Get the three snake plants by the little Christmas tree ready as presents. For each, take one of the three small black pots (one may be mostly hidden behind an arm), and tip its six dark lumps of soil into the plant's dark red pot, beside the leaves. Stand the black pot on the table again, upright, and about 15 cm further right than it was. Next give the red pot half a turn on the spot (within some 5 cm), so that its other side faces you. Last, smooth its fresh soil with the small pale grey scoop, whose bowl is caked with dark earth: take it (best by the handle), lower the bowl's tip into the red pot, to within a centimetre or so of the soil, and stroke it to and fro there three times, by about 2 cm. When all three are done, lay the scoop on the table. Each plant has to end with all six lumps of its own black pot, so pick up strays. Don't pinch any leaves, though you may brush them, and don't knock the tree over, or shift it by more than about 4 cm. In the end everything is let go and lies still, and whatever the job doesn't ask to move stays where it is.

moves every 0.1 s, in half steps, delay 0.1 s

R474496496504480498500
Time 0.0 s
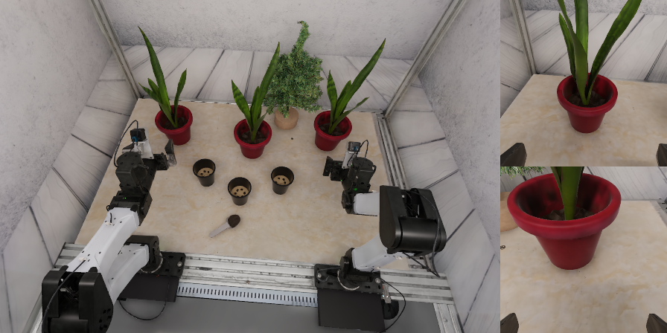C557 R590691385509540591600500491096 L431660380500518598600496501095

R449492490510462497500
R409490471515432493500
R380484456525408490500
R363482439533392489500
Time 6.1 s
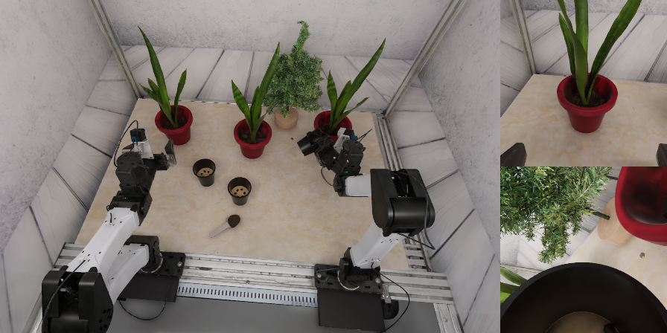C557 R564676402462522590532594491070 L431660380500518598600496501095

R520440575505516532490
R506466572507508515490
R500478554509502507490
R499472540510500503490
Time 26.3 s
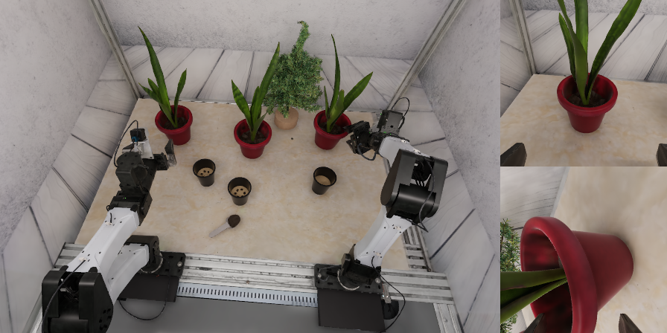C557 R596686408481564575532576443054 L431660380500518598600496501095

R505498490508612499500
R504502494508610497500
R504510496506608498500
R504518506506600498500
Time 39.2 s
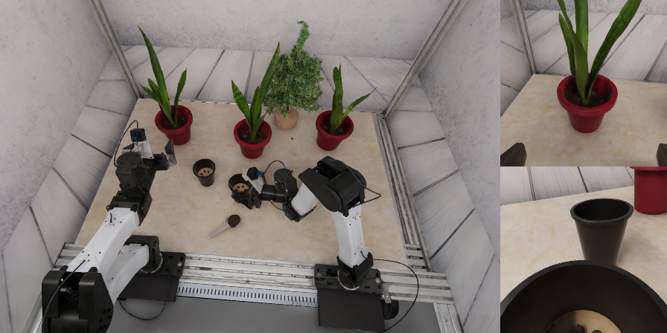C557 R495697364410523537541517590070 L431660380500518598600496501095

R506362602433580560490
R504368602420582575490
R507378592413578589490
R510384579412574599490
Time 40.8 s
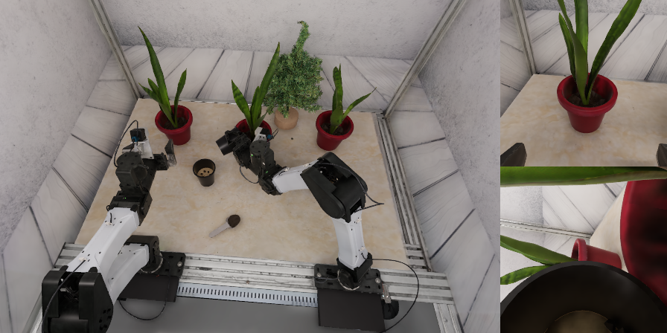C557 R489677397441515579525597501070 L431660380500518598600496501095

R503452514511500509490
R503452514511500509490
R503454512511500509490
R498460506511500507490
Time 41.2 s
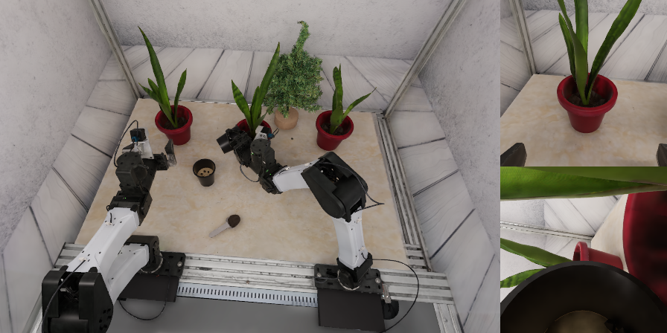C557 R490675399442513580524597502070 L431660380500518598600496501095

R496468500508498505490
R496472498506498505490
R498474496506498504490
R498478498506500504490
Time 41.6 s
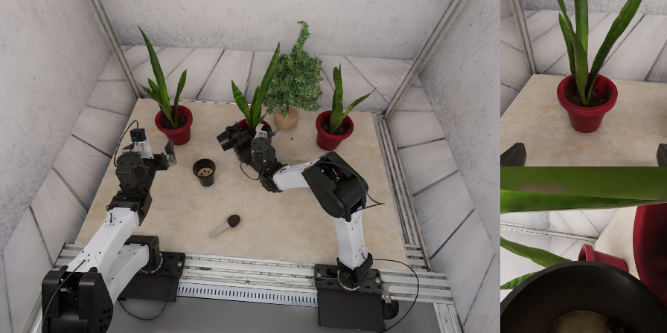C557 R489673399441511580522597504070 L431660380500518598600496501095

R500482498
R500486498
R500488498
R502492498
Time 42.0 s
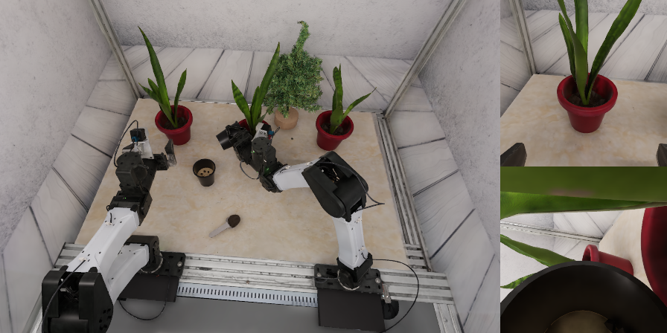C557 R489672399441509580521598505070 L431660380500518598600496501095

R502494498
R502494500
R502494500
hold
hold
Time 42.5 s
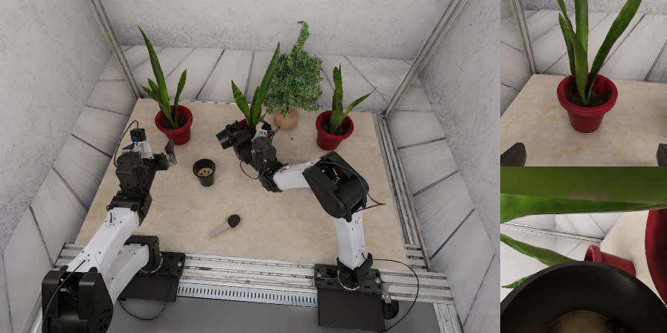C557 R489671399441508580521598506070 L431660380500518598600496501095

hold
R502504500
R502504500
R502504500
R500506502492500505490
R500506504487500513490
R503504512476500526490
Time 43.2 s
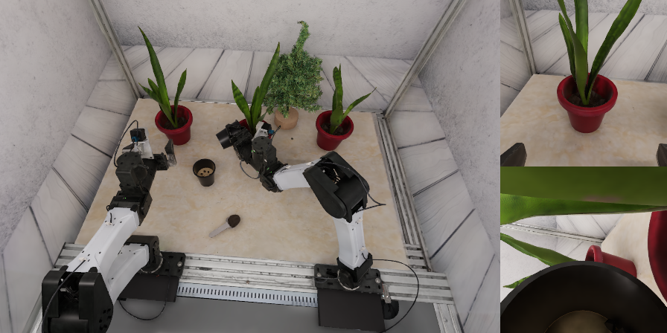C557 R489671399441508580518598504070 L431660380500518598600496501095

R503504518469500537490
R508500525461502543490
R510500529458502550490
R512504523456500550490
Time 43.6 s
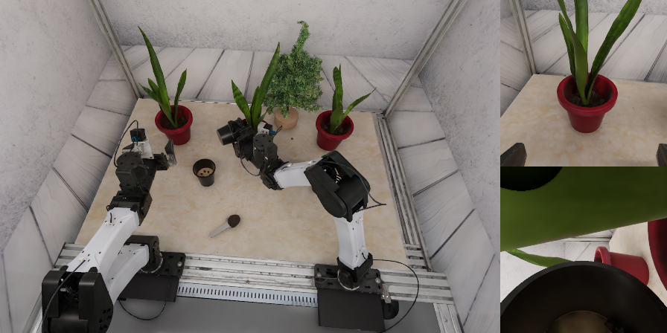C557 R491668403441506581498600491070 L431660380500518598600496501095

R511506517454500552490
R511508513458498548490
R511502511461498543490
R509498509471498532490
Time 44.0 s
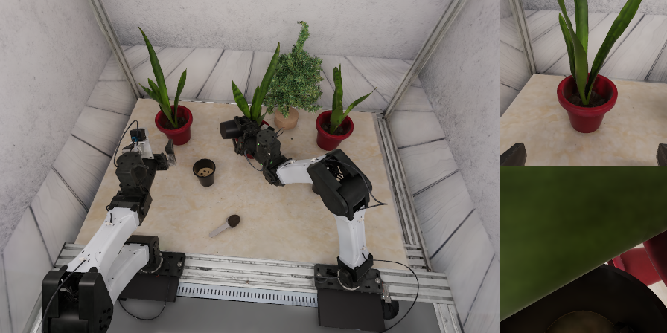C557 R494668405441508581477594474070 L431660380500518598600496501095

R509496509478500524490
R504496506485500515490
R500498504491498509490
R498500504492498505490
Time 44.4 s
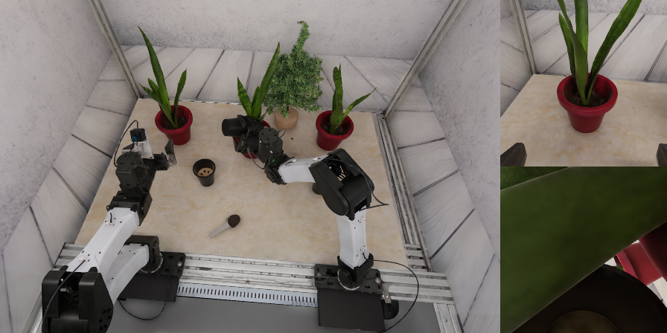C557 R494668405441508581471591470070 L431660380500518598600496501095

R498502504494498504490
R500502504494498502490
R500502504494498502490
R500502504
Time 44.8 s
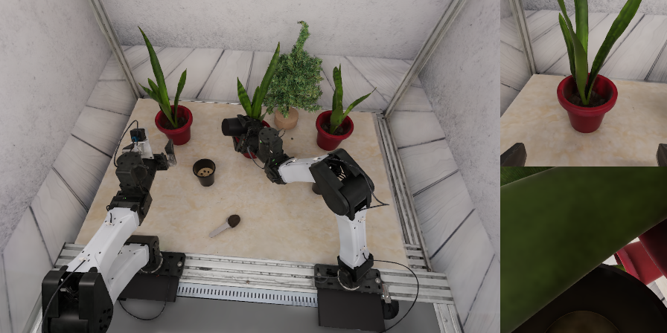C557 R494668406441508580470590468070 L431660380500518598600496501095

hold
hold
hold
hold
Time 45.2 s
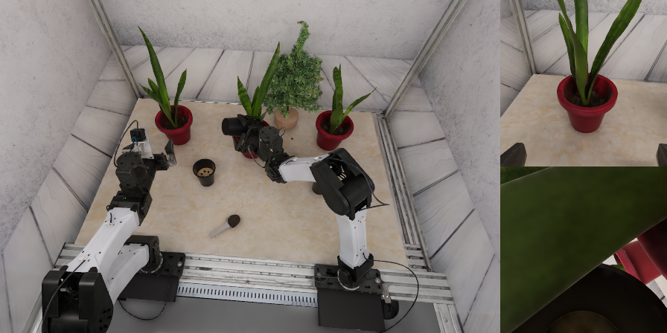C557 R494668406440509580470589467070 L431660380500518598600496501095

hold
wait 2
R503494488515502485490
R506488477527504468490
R520490444545510438490
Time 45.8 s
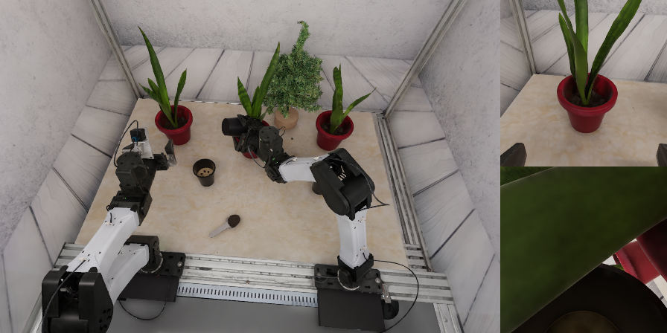C557 R495666405441509581476593473070 L431660380500518598600496501095

R533500417559516413490
R558528395560528393490
R578548393561538381490
R608572401550550372490
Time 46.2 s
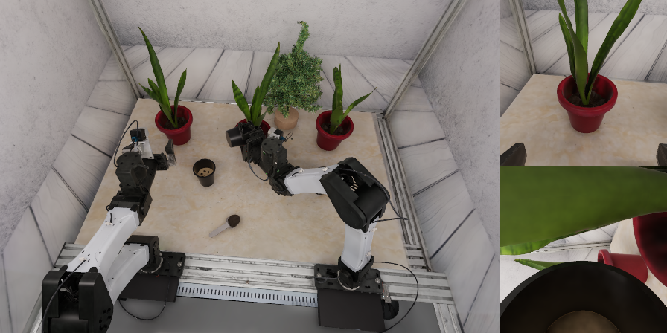C557 R502669388453511588522598499070 L431660380500518598600496501095

R627586411543558368490
R636592415533558363490
R639592412527556361490
R633588411519550362490
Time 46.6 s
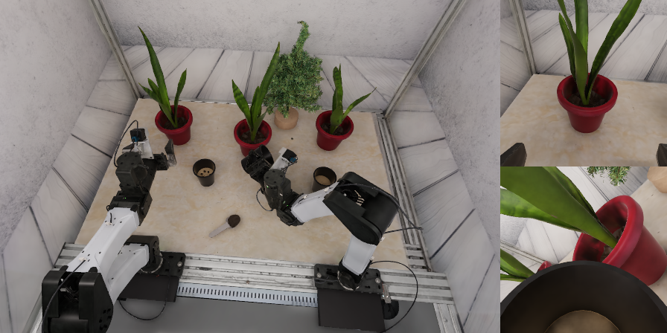C557 R519683373482517597577564502070 L431660380500518598600496501095

R629584411513544363490
R606586425504536381490
R589594437498528398490
R563586455496520428490
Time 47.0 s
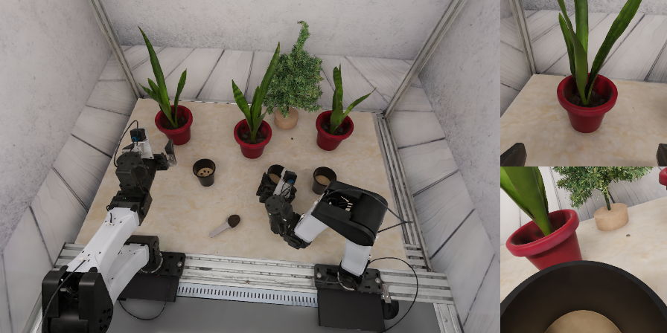C557 R530692363502516599597521494070 L431660380500518598600496501095

R546578468496512450490
R534564477495508468490
R530554479494504474490
R527540482494504480490
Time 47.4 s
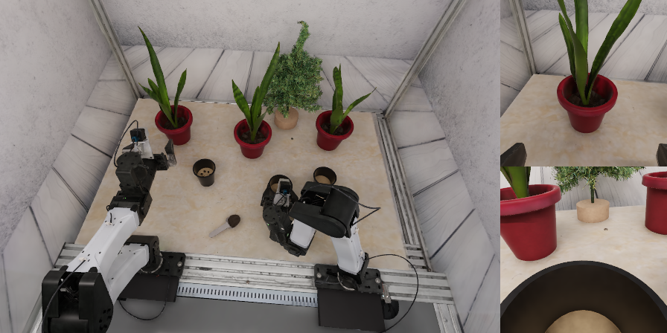C557 R532700361508516598599506491070 L431660380500518598600496501095

R527534482495504482490
R527534482495504482526
R527534482494504480526
R526536480492504481520
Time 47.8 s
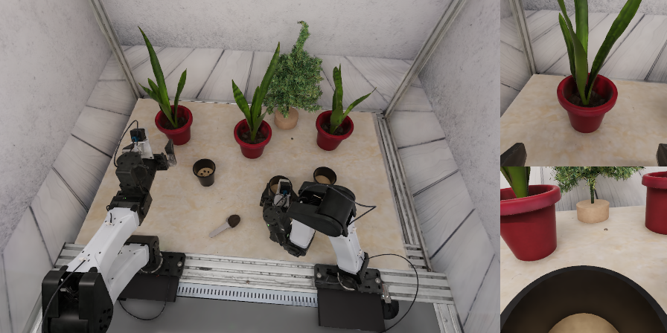C557 R532699361508515599599508491095 L431660380500518598600496501095

R526540480490504477500
R525538482490502479500
R519528488493502483500
R511518493495502488500
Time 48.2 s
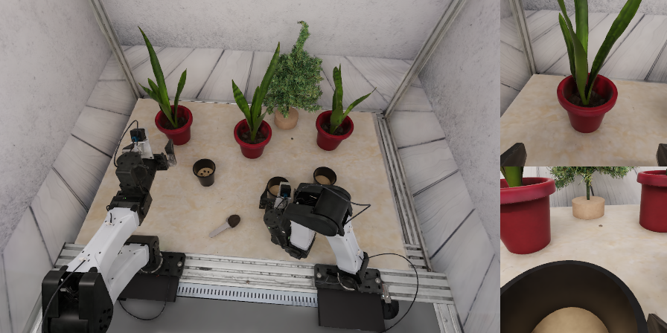C557 R535703359510517598599501490095 L431660380500518598600496501095

R506508498498500494500
R502504498
hold
hold
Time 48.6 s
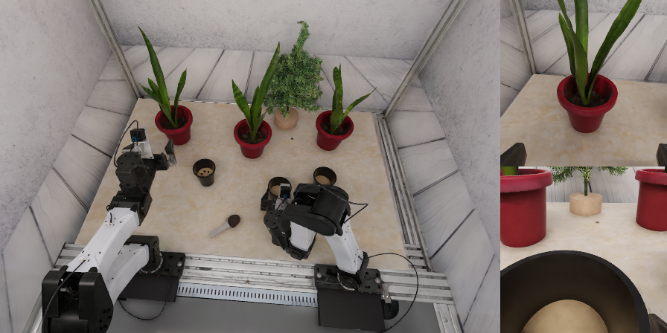C557 R536704359511518598599499490095 L431660380500518598600496501095

hold
hold
hold
R503504492498504496500 L516508503495512514460
R507508481495506492500 L531516508490522531460
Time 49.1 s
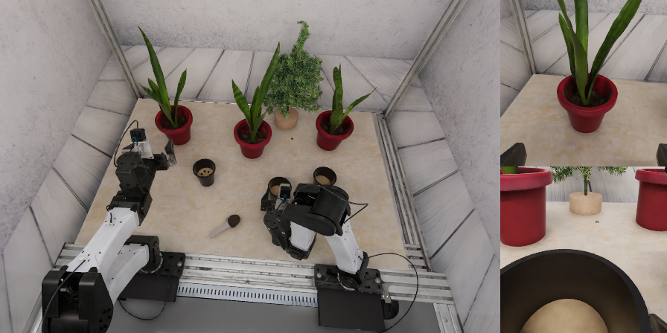C557 R536705358511519598599496489095 L431661380501518598600499499066

R503500462497508490500 L562528517484544555478
R500488450500508494500 L584532523480562576500
R495470440502506502500 L609532529483582590500
R497464438504506506500 L623536528488596597500
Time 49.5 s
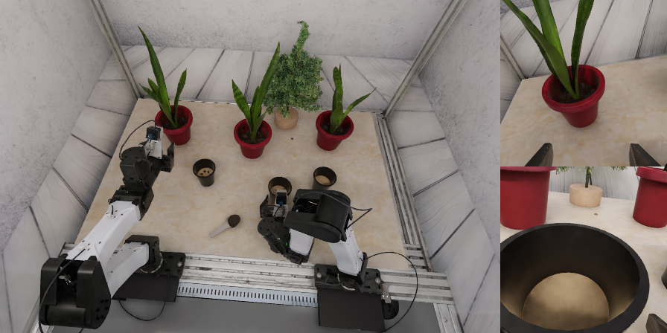C557 R534705351511520597599490490095 L441666384516531594594525476055

R498462448502506520500 L628538526496606597500
R497462458499506532500 L632536523504614594500
R503448486493506559500 L634538521513618585500
R508436505486504579500 L636540515520624577500
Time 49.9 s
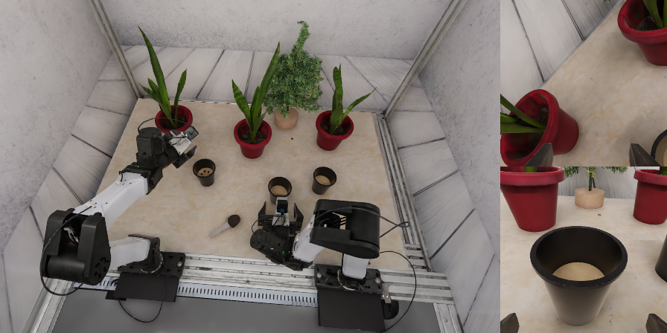C557 R532697344507523597599507491095 L462672391547549573542560432055

R539436533478504580500 L635544511527626564500
R566444551470502571500 L633544507532630554500
R591458561468500545500 L625542506533620539500
R597466558466494527500 L615538505534612529500
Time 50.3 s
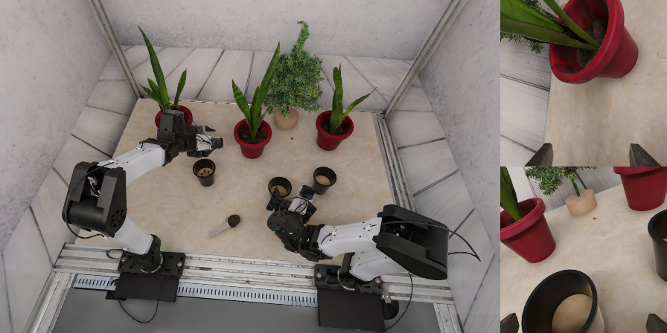C557 R547685354507533594589541479095 L481679398568557546482574435055

R599464552469488511500 L586530501525582516500
R596456546470482504500 L562522501517558509500
R590426547482478505500 L533514491506534504500
R584400549493476509500 L521508486500522500500
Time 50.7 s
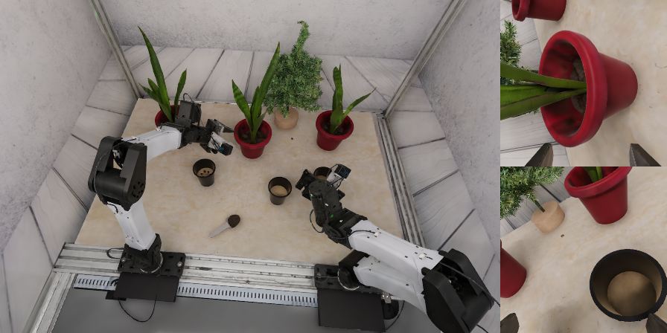C557 R568679362512544589585542468095 L490681401575557534462578451055

R584396543500478506500 L513506483496514498500
R581398540504482504500 L511508483494510498500
R565414529508488501500 L509508485492508499500
R552428522510494499500 L509508487492506499500
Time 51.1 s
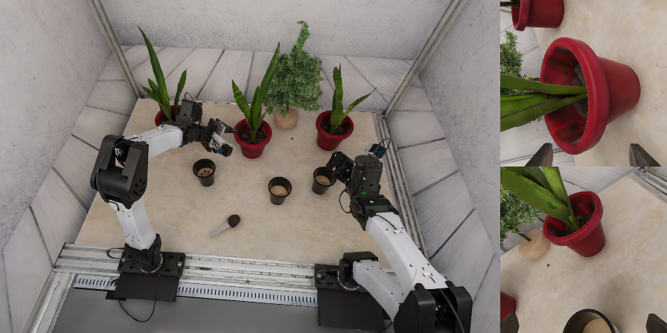C557 R590666369515546588582544463095 L491681400576557531460579453055

R519450514510490499500 L507508489492506499500
R501458510510490499500 L505506492494504498500
R493458509512490501500 L502504496
R491456509512492501500
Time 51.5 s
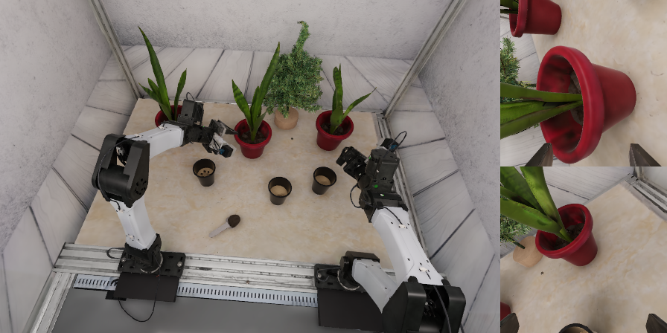C557 R591666369513548587583543465095 L491682398577558528459578452055

R495454508514494501500
R497454510514496501500
R497458508514496501500
R498468506510498499500
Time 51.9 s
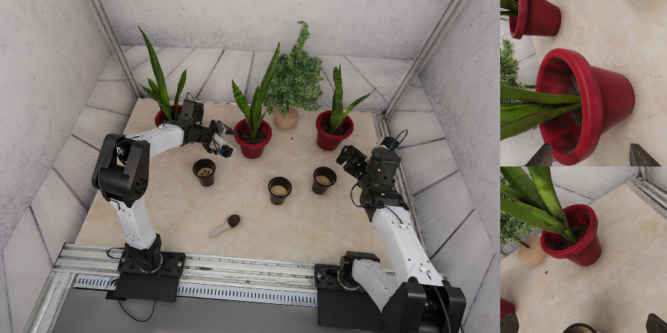C557 R590663370511546588583544467095 L491682398577557527459578452055

R498478502508498499500
R500484502506500500500
R500490502
R502496502
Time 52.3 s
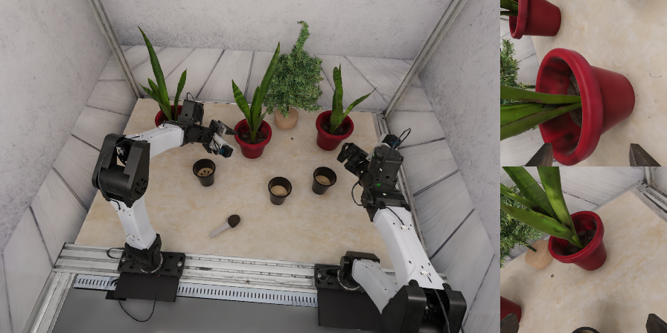C557 R590660370510543590584545469095 L491682398577558527459578452055

hold
hold
hold
hold
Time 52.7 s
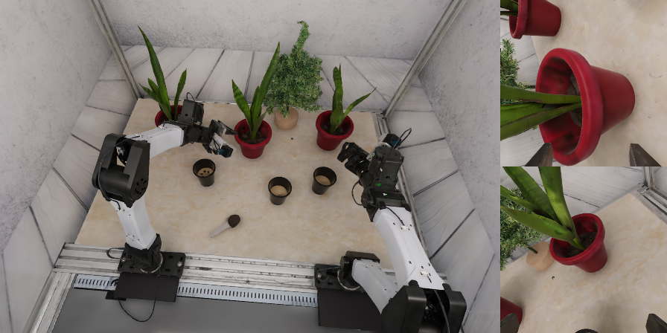C557 R590660370510542590584545469095 L492682399577557528459578452055

hold
L506502505502498500500
L513506511504498500500
L526518518
L538530521504496500500
L542536523
L542538523502494500500
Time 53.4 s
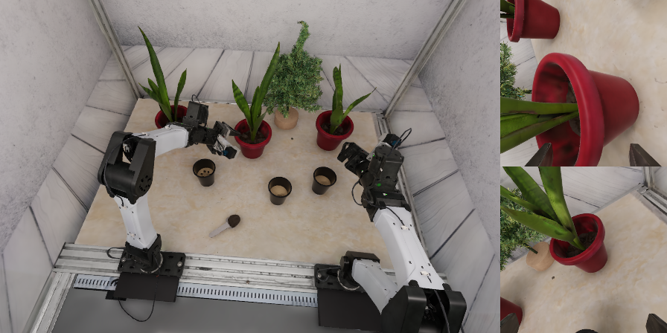C557 R590660370510542590584545469095 L497687400578557526459578453055

L532528520500494500500
L521518516500494500500
L509504513500494500500
L503498510502494502500
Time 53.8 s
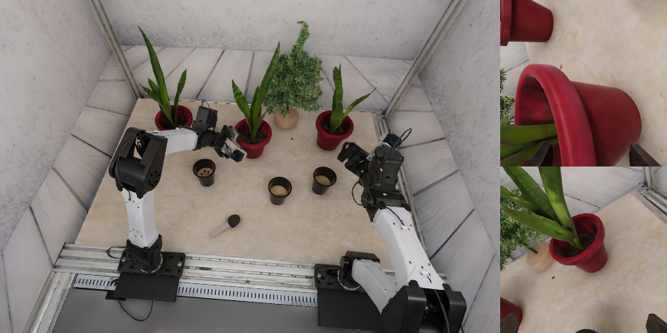C557 R590660370510542590584545469095 L501692401578557525458578452055

L501498508500494502460
L500500506500494502460
L500500506500494502473
L496506502498494502487
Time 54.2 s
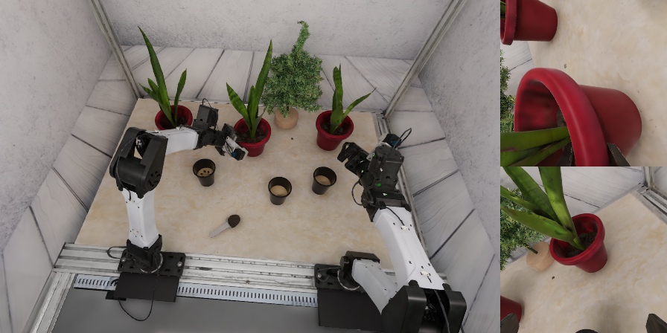C557 R590660370510542590584545469095 L502690402578557526459578453022

L496506502500496502487
L496506502500496502487
L497502510502484502490
L496500520504472502490
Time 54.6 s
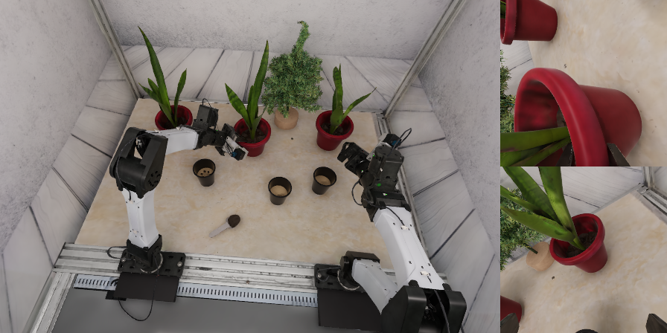C557 R590660370510542590584545469095 L502690402578557527460578452022

L498496520504452502490
L497494518506438504490
L497494512506428504490
L495494508504420502490
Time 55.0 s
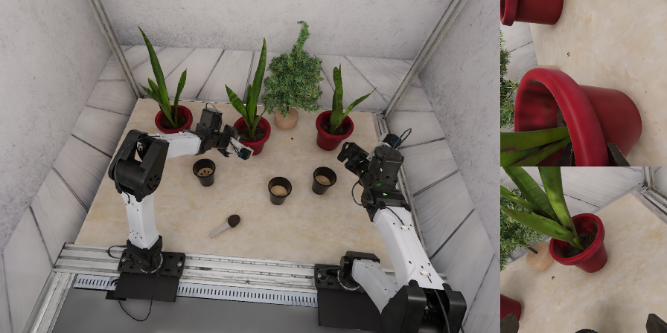C557 R590660370510542590584545469095 L504690402568558545471578444022

L494496502502418500490
L496496500502418500490
L496500496500418500490
L496502494500420500490
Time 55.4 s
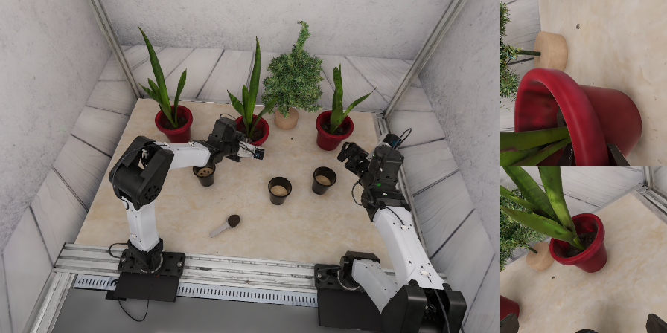C557 R590660370510542590584545469095 L507690401547559566490577437022

L494504495500420502490
L496506496500422502490
L496508500500422504490
L496510500502424504490
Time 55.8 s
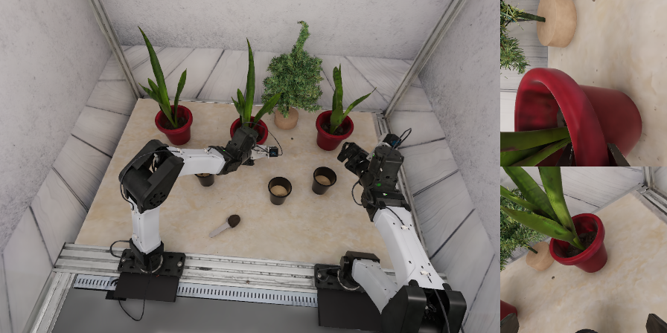C557 R590660370510542590584545469095 L511690400522560577510577437022

L494512500502424506490
L490512501503426508490
L488512501501428510490
L484510501503428512490
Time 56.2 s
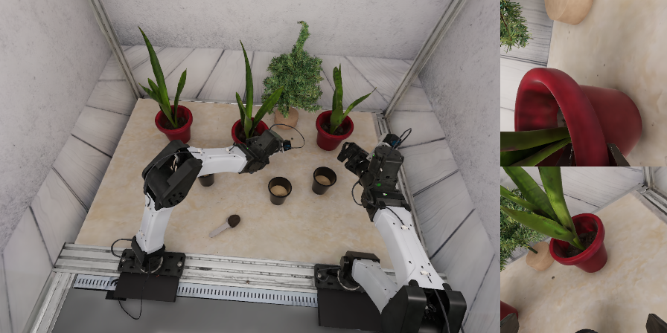C557 R590660370510542590584545469095 L516690401497560580529577443022

L486508505503436510490
L487506507505442508490
L491502509506458504490
L497500512510470501490
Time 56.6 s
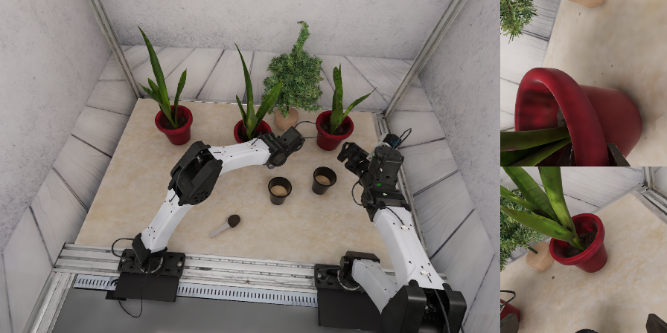C557 R590660370510542590584545469095 L520690404480561577541576450022

L491500507510482503490
L488500503508488505490
L486500501509492507490
L486500503509494509490
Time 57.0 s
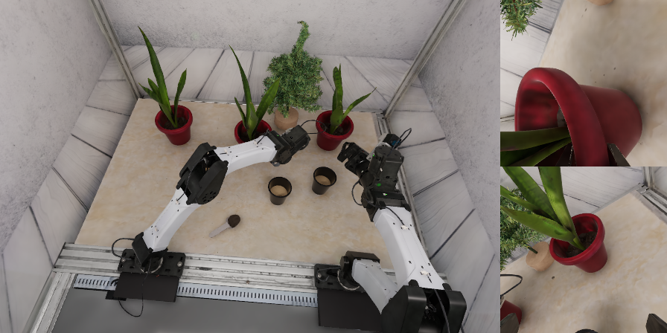C557 R590660370510542590584545469095 L520690404478561576546575453022

L486498503507494509490
L486500503507494509490
L486500503507494509533
L486498503507496509533
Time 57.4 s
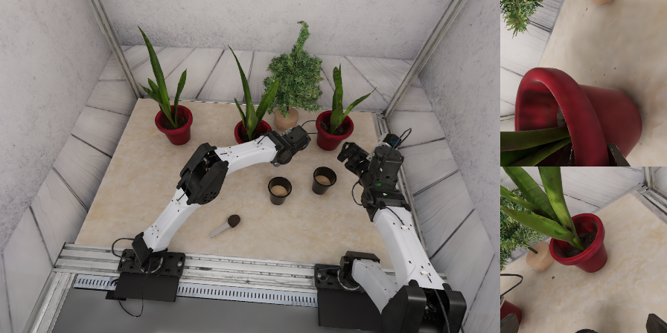C557 R590660370510542590584545469095 L520690404476559577545577455031

L490498503505496508523
L494494500
L498494500
L502494500
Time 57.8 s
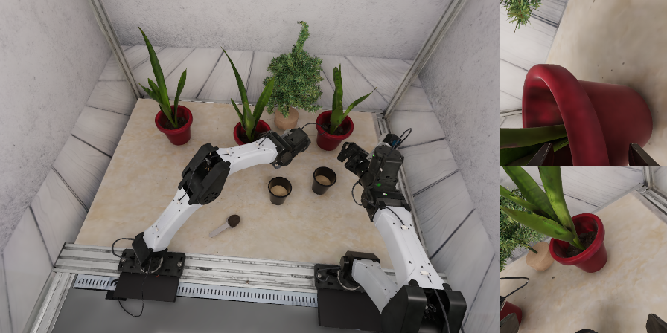C557 R590660370510542590584545469095 L518691404472556578543580457054

L504496500
L504496500
L504498500
hold
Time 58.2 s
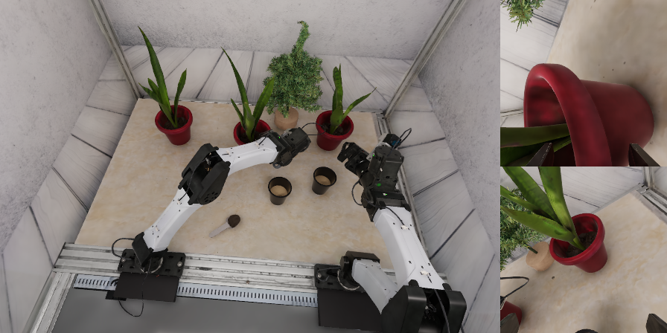C557 R590660370510542590584545469095 L519690405472556578543580457054

hold
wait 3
L512494499502508494500
L522488500503516490500
L525480488505534490500
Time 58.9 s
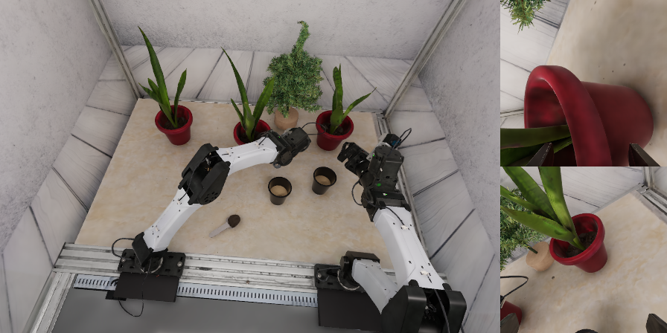C557 R590660370510542590584545469095 L519693404474557578542579456054

L526458476507548487500
L523432468511566485500
L527422466511580483500
L516434469511594487500
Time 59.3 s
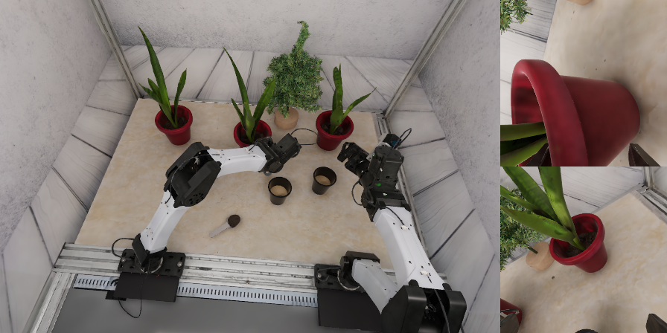C557 R590660370510542590584545469095 L517691396498560580528577443054

L510444471511604489500
L490458481511608491500
L485464483511610493500
L486468481511612491500
